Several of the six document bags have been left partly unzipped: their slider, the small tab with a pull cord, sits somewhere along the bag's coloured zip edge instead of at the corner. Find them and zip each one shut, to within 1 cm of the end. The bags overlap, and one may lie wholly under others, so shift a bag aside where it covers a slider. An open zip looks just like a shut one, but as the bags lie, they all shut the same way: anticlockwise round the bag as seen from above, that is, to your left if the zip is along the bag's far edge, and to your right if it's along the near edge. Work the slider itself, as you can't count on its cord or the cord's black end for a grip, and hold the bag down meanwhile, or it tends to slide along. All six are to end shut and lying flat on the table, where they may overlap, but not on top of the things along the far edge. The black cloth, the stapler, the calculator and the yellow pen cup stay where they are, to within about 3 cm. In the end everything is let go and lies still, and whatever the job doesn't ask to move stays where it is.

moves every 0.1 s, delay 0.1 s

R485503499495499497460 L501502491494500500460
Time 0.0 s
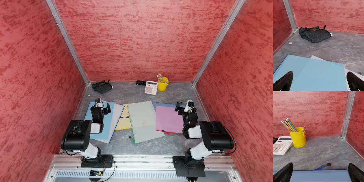C550 R599687375512506599599504487091 L433699376486532594599496516092

R470506497490497494460 L503504483488501500460
R463505496488496492460 L503503478485501500460
R463505496487497490472 L504505475483501500473
R467508497485499488481 L505511473480502500482
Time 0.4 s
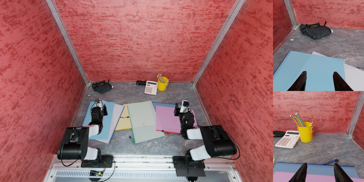C550 R589688373506513599600499494036 L433698372486539591599497517038

R466511497484500488495 L506513473478502500495
R466511496484499487500 L506508473479502500500
R466510496484499487500 L507506472479502499500
R466510495485498487500 L507507469479502499500
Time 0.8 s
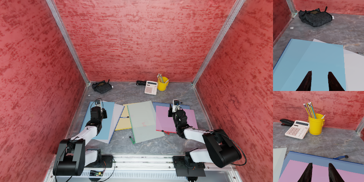C550 R575691372501526596599488502025 L434701364487555582599500516026

R479505497490500491500 L505506477484502499500
R479505496490500491500 L505506476484502499500
R475505496489499491500 L506504476484502499500
R463504496489496490500 L507499474483503499500
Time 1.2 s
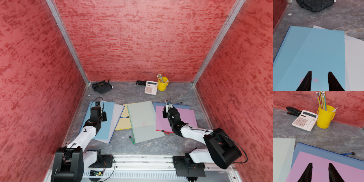C550 R565693371499538592597480509025 L435703357487569571599503515026

R472504497491497493500 L507496481488503499500
R475508496490498493500 L506498479487503499500
R473508496489497492500 L507501476485503498500
R463506497489495492500 L507500473484503498500
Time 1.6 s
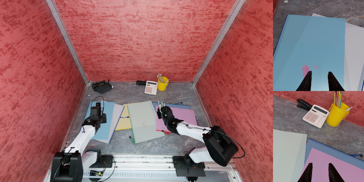C550 R553695369496547588595473519025 L436704351489578561599504513026

R470503497492496494500 L507497480488503498500
R472505496491496494500 L507498479487503498500
R471507495490496494500 L507499477486503498500
R461506495489493493500 L507499475484504498500
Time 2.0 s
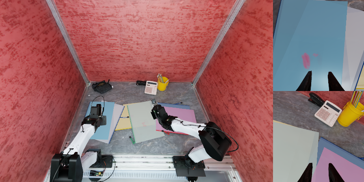C550 R542696368492556583591470529025 L437705344490586550599505511026

R469504496492495495500 L506500480487503498500
R470506494491494495500 L506502479486503498500
R467508493490492495500 L506504478484504498500
R458507493488489495500 L507504476482504498500
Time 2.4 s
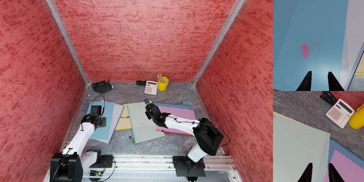C550 R531698367490563577586467538025 L438706339492592539599504509026

R467505494491492497500 L506502482486504498500
R468506493491491496500 L506504481486504498500
R466509492490489495500 L506505481484505497500
R458509492489487495500 L506506480483505497500
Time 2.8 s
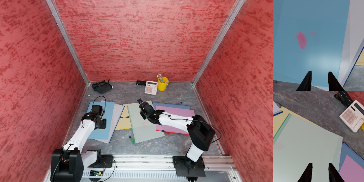C550 R520699366485570570581468549025 L439708334494597525600504507026

R454509491488484495500 L505508481481505496500
R455510489488483494500 L505510480480505496500
R459510489489483495500 L505510482481504496500
R459513488488482495500 L503505486487503497500
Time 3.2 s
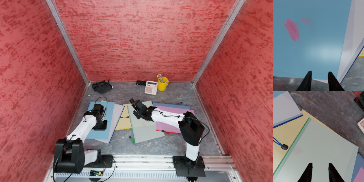C550 R506701366478577560573471562025 L440712329498600507600502502026

R458514487488480495500 L502499491493502498500
R463512489489482496500 L501496495496501498500
R463513487489480496500 L501495496497501498500
R464514486489479497500 L501495496497500498500
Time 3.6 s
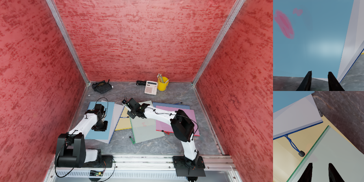C550 R493704365471583549561476576025 L441714328499600501600501500026

R469512488490482497500 L501496496497500498500
R472513487491481498500 L501497497
R476512486491482498500 L501499497
R477511487492482499500 L501500497
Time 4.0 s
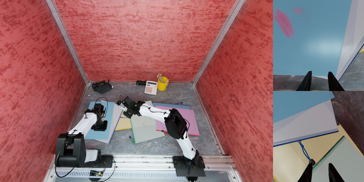C550 R484707363465586537548482586025 L441713327500600500600500500026

R480510489493485499500
R485510489493486500500
R487510490494488500500
R489509492494488500500
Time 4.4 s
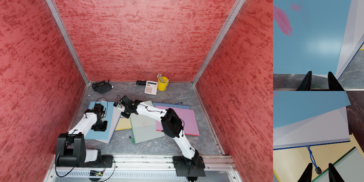C550 R478709362461588527536487592025 L441713326501600498600499500026

R489508493495489501500
R490508494495489501500
R491508494495490501500
R492507496496491500500
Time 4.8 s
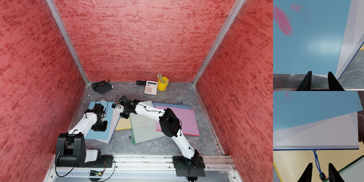C550 R475711360457588520527491596025 L441713326501600498600499500026

R496506497497494500500
R499505497497496500500
R500504498497498499500
R501504499498498499500
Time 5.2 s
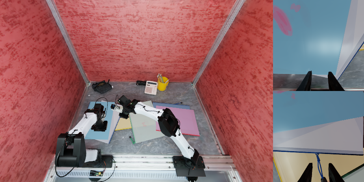C550 R473711359456588517523493597025 L441713326501600498600499500026

R501504499
R501504500
R501504500
R500503500
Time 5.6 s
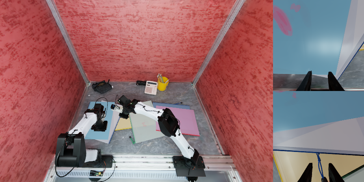C550 R473712359456588516522493597025 L441713326501600498600499500026

hold
hold
hold
hold
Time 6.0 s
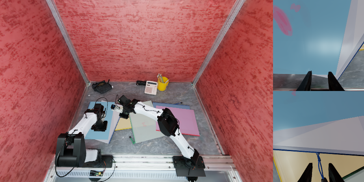C550 R474713359456589515521494598025 L441713326501600498600499500026

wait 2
R500506498500498500500 L499507500
R501512497500497500500 L499513500
R501513496500497500500 L499514499
R502516497 L499514497
R501516499 L500512498
R499513500 L500510498
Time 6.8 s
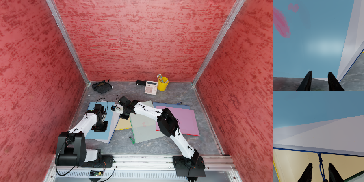C550 R474715358456589513519494598025 L441715327501600499600499500026

R499513500 L500511497
R500513500 L500512497
R501514499 L500514496
R501515499 L499514496
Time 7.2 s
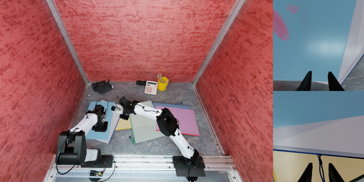C550 R474717359456589514518494598025 L441717327501600500600499500026

R501515499 L500511496
R501515499 L500508497
R501513499 L500506497
R501510499 L500506496
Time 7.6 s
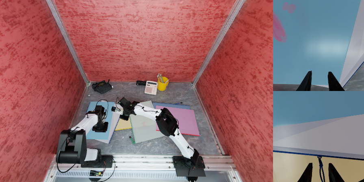C550 R474719359456589514518494598025 L441719327501600500600499500026

R501508499 L500506495
R501507498 L500506495
R502508498 L500505495
R502508498 L500502498
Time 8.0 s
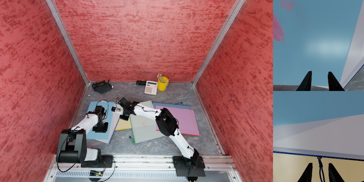C550 R473719359456589514518494598025 L441720327501600499600499500026

R501506498
hold
hold
hold
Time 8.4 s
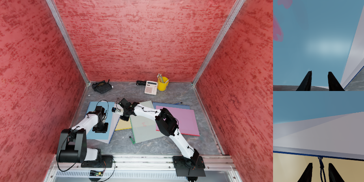C550 R474721358456589514518494598025 L441720326501600498600499500026

hold
R501502499
R501504500
R501503500
hold
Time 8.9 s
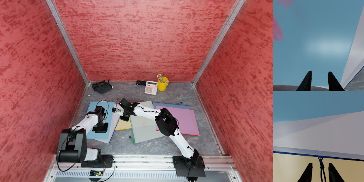C550 R474722358456589513518494598025 L441720326501600498600499500026

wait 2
R500503500
R500505500
R500504500
R500503500
R501503500
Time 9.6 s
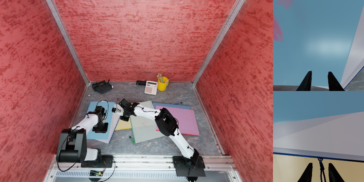C550 R474722358455588514518494598025 L441720326501600498600499500026

R501503499
R501503499
R501503499
R501503499
R501503499
R502503500
R502503500
R502503500
R501503499
R501503499
R501500499
R501497500
R500497500
R498498501
R496498502
R494499503
R496499502
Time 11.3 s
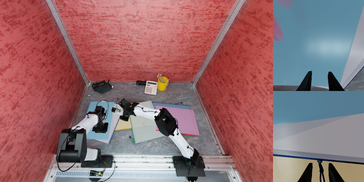C550 R473722359455588514518494598025 L441720326501600498600499500026

R499500501
hold
hold
hold
hold
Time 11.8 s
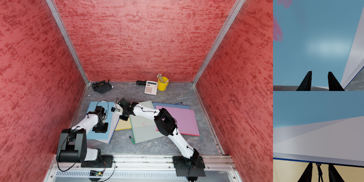C550 R472722360454588514518494598025 L441720326501600498600499500026

hold
hold
hold
hold
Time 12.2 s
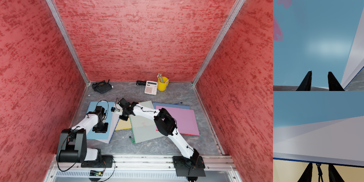C550 R472722360455588513518494598025 L441720326501600498600499500026

R501500500500500500476
R501500499500500500475
R501500500500500500491
R501500500500500500492
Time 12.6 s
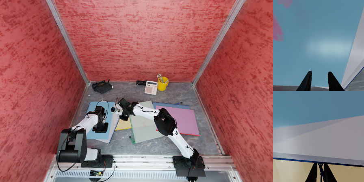C550 R472722359455588513518495598009 L441720326501600498600499500026

R501500500500500500492
R500500500500500500492
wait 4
R500497500 L500508500
R501494500 L500515500
R501494502 L500514499
R501494503 L500511497
R502494505 L500507496
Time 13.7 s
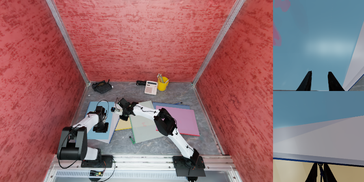C550 R472722359455588513518495598009 L441722327501600498600499500026

R502494506 L500507495
R503494512500500501492 L500507494
R504494517501500503492 L500507494
R506494523501500504492 L500507494
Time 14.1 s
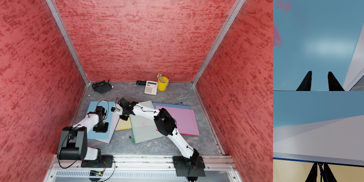C550 R472722360456589513518494598009 L441722328501600499600499500026

R507495528501500505492 L500506494
R508495534501499506492 L500506494
R510495538501499506492 L500506494
R510495540501499507492 L499506494
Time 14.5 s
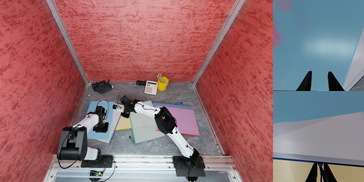C550 R474722367454588514519494598009 L441722328501600500600499500026

R510495540501499507492 L500507494
R510495538501499507492 L500507493
R511495539502500506492 L500507491
R512495538503501506492 L499507490497500501500
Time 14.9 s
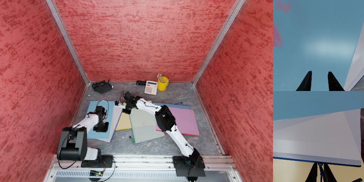C550 R476722374449585511516497599009 L442722329502600502600498500026

R512495533503502504492 L498507489496500501500
R512495531503503503492 L498507487495500501500
R512495531503503503492 L497507487495500502500
R513495531503503503492 L498507487495500502500
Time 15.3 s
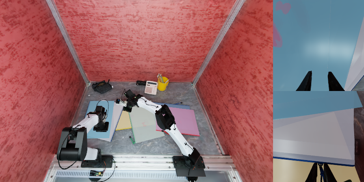C550 R476722379446584510515498599009 L442722330502600503600498500026

R513495531503503504492 L498507487495500502500
R513495531503503504492 L497507487495500502500
R513495531503503503492 L497507487495500502500
R513496530504503503492 L497507487495500502500
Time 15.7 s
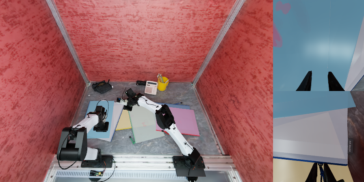C550 R477722382445583510515498599009 L442722330502600503600498500026

R513496527504504503492 L497507486495500502500
R512496524503504503492 L497507486495500502500
R512496522503504502492 L497507486495500502500
R511496521503503502492 L497507486494500502500
